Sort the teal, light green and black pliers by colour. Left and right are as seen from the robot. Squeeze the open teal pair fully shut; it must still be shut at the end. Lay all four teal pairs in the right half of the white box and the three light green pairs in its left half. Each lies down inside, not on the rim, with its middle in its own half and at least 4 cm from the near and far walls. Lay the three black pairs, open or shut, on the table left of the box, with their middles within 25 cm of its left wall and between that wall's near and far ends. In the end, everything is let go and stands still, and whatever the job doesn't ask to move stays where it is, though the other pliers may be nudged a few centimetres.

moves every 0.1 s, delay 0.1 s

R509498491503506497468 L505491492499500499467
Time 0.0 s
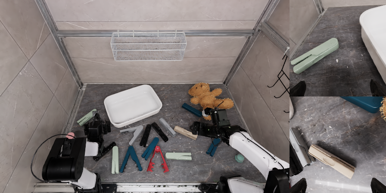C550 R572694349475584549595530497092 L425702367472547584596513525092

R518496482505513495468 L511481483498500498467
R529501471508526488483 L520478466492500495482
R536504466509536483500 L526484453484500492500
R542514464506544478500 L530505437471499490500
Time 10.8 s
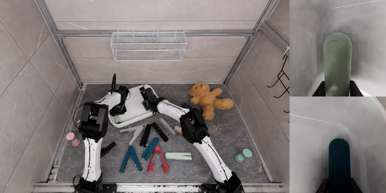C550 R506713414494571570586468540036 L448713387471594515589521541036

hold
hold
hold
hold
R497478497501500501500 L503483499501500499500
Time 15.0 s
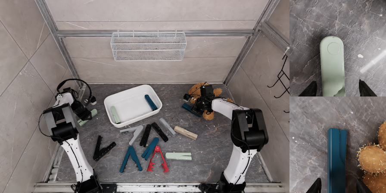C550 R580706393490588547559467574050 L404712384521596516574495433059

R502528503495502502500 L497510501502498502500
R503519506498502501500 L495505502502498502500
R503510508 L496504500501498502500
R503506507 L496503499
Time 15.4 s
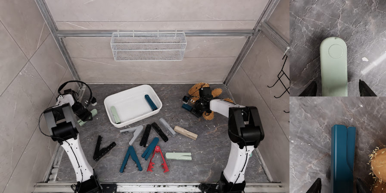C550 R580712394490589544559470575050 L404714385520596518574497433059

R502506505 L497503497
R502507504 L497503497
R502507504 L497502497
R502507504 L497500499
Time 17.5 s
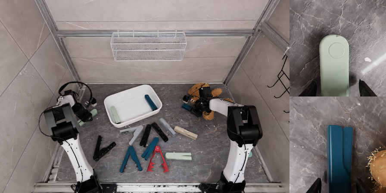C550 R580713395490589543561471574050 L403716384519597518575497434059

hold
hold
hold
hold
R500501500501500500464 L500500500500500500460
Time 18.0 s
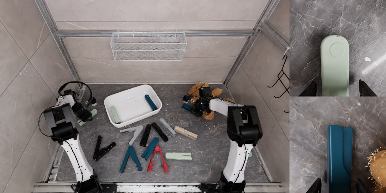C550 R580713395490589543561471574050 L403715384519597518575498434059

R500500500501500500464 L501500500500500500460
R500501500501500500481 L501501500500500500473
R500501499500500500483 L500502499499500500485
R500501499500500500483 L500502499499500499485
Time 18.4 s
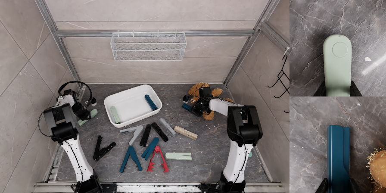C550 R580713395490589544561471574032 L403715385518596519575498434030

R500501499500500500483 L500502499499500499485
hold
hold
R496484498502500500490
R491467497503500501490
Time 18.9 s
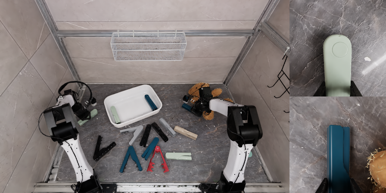C550 R580713395490589544561471574032 L403715384519597518575498434030

R478445495504500504490 L500485502502500501490
R466424496506501507490 L499470504503500501490
R450410501506504510490 L507449505503496501490
R442405505505507512490 L515430506504491501490
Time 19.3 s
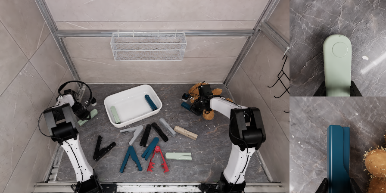C550 R575703393487589545562472573032 L404713384519597517576497435030

R437419505500511513490 L531421506504478501490
R438436500495515513490 L547422505502466500490
R432462499493518513490 L557439503500456499490
R426488501491520513490 L558454504499448498490
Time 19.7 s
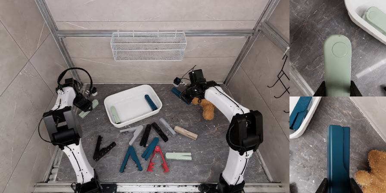C550 R553676398478583552570477567032 L414691387514596525586500449030

R422518502490521512490 L557476505498443498490
R421530506491522511490 L556490507497439498490
R421527511495522511490 L558510509497440500490
R421519516499521511490 L559525512498441502490
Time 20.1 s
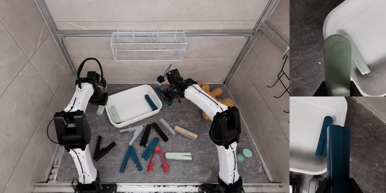C550 R525682398476585546581492558032 L437683387505597525600497493030

R429523516501519509490 L550550512498452503490
R437532513500516506490 L540567510499462504490
R461549508498512502490 L523567510501474504490
R481560504497509498490 L514562511504482504490
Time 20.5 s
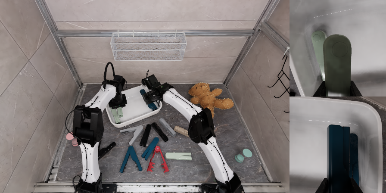C550 R500693402474584548589501547032 L458696388495598519595499530030

R498551501498506497490 L504549512505489503490
R499534506502505500490 L500539512506493503490
R497512511506503502490 L499525511506496503490
R496500510507502503490 L499516511507497503490
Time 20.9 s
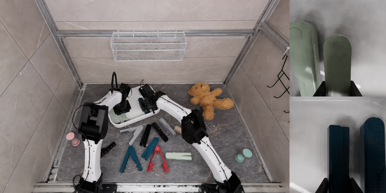C550 R498711401479587544590501543032 L460711388492598519592499540030

R497496508506502502490 L498510509505498503490
R499495506504502501490 L497509506504498504490
R499495505503502500490 L497507504502499504490
R500495505503502500490 L497508502502499504490
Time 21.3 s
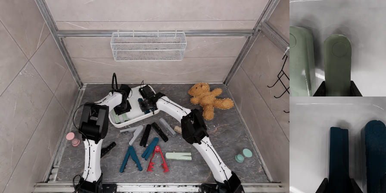C550 R497712402477586546591502542032 L461712390493597523591497541030

R499495505503501500490 L497508501501499504490
R500495505503501500490 L497508501501499504490
R500495505503501500490 L497507501501499503490
R499495504503501500490 L497507500
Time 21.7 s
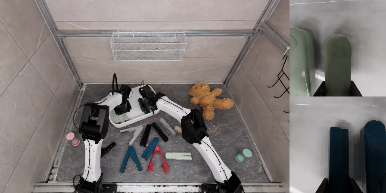C550 R497711402477586547591501542032 L461713391491597524591498542030

R499496503 L498505499
R499497502 L499502500
R500497502
R500498501
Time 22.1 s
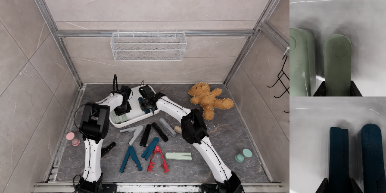C550 R497711403478585549591500541032 L460714391489597524591499542030

hold
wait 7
R500499500500500500514 L501499500499500500514
R500499500500500500509 L501500500499500500510
R500499500500500500506 L500499500500500500507
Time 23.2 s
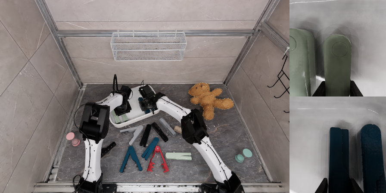C550 R497711403478585549591500541037 L460714391489596524591500542036

L500500500
hold
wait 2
R500477499502500501500 L501483499501500500500
R500454498503500503500 L503467498502500499500
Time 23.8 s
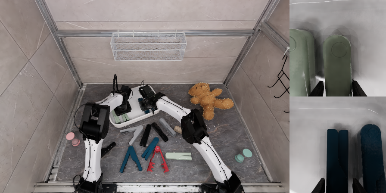C550 R497711403478585549591500541040 L460714391489597524591500542039

R500433486503500503500 L500445489
R499414475503500503500 L497427480504500499500
R493418452503502503540 L488419462504504499500
R488435431502503502540 L482423449503509499500
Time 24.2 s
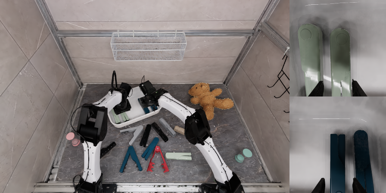C550 R497696401477583551592501540049 L460703387490596524591499542039

R485469413500506500531 L473451430500518501540
R484494409499509499511 L469477419497527502540
R486508415500513500506 L465501416496534502530
R487509421502517501500 L467509422498540501510
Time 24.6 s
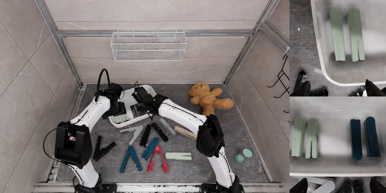C550 R491683373477582552592501539089 L452687366493596527596499528080

R489509425504519503500 L472517429501543499505
R489509426506521504500 L476523435503545499500
R493524426506521501500 L479527440504543498500
R495539426505521498500 L481529442505541498500
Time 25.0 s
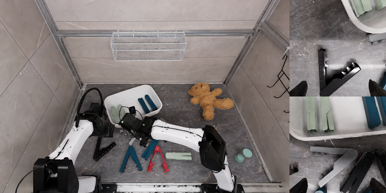C550 R483688345483581556596501528089 L439694340501597522600500495087

R500543428504520496500 L487523455505533498500
R503548431504518494500 L493518465505527498500
R507537446504515494500 L500509483504520498500
R507519460504513497500 L504504492503513497500
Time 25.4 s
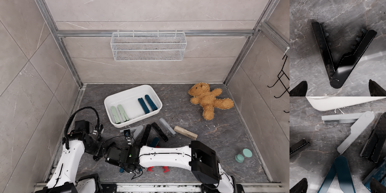C550 R477699320490580559599501515089 L432702324507597522595500470087

R509505482504510498500 L506501498503509497500
R511501497504508497500 L506501499502506497500
R514505504504505495500 L505501499502504497500
R514508504503503493500 L505501499502503497500
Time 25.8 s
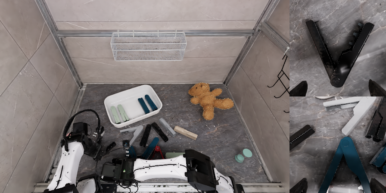C550 R475700311490579561600506508089 L432702323509597522593500463087

R513508503503502493500 L504501499502502498500
R513509503503501492500 L503500499
R512508503502501493500
R509507502501500494500
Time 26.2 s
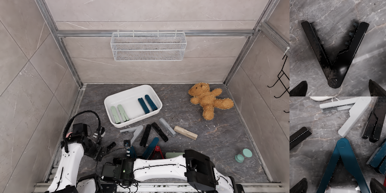C550 R477700312493578563600504506089 L434702323511597523592499460087

R506505501501500496500
R503502500
R501502500
hold
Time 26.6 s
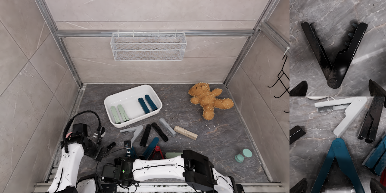C550 R479701312497577564600499506089 L434702323512597523592499460087

hold
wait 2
L499506505
L500512510499501500500
L499515513
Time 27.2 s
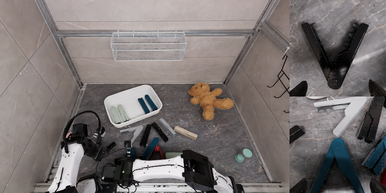C550 R479702312497577564600499506089 L434703323512596524592499460087

L499515515
L499517513
L500519511
L502521507
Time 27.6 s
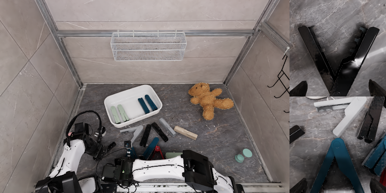C550 R479702312497577564600499506089 L433708326512597522592497460087

L503519506
L503513507
L502509508503500501500
L501505507
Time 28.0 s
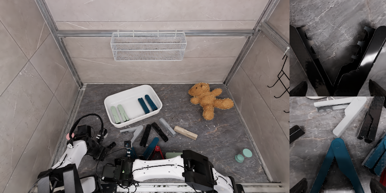C550 R479702312497577564600499506089 L434714327512597522591497459087

L501503505
L501502503
L501502501
L502502500
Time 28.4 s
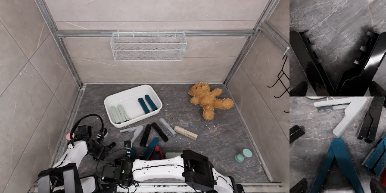C550 R479702312497577564600499506089 L434715328512596525591499459087

L502502499
L501502499
hold
hold
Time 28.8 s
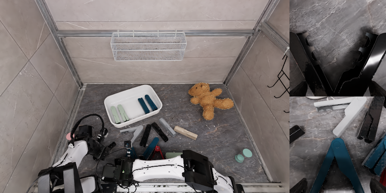C550 R479702312497577564600499506089 L434715328512596524591499459087

hold
hold
R500500502505500501500
R500500504511500501500
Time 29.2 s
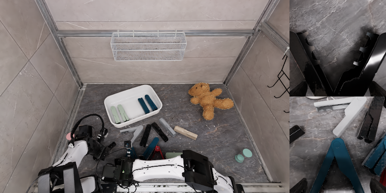C550 R479702312497577564600499506089 L434715328512596524591499460087

R500500505511500501500
R499498503509500501500
R497497501505500502500
R499497500504500502500
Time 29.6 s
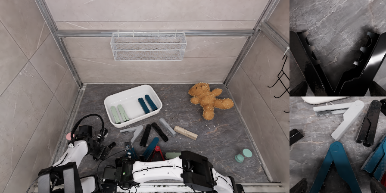C550 R479703314497572569600498506089 L434715328512596524591499460087

R500498500
R500498499
R499496499
R499496499
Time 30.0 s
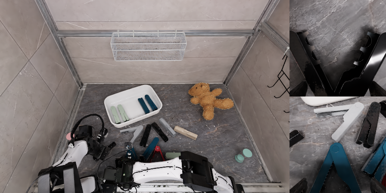C550 R479703314497571571600498506089 L434715328512596524591499460087

R499497500
R500498500
R500498500
hold
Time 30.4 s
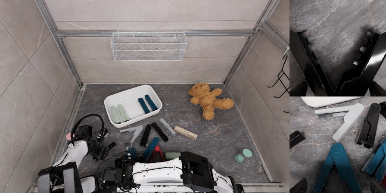C550 R479703314497570571600499506089 L434715328512596524591499460087

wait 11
R498512508499501499500 L500500500500501500460
R496525517499501498500 L500500500500500500460
R496533517 L500500500499500500460
R498540515499501497500 L500500500499500500465
